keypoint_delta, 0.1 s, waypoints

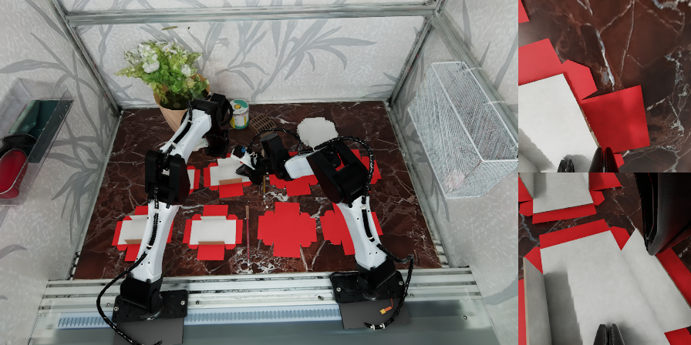R -84 887 573, -81 55 20, 25 2 97, 2. L -142 856 621, 11 99 4, 14 -6 99, 0. Camera 903, -1 84 54, 100 2 0

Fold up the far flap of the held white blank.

R501518495509512497507513489 L500503505495498514495500514
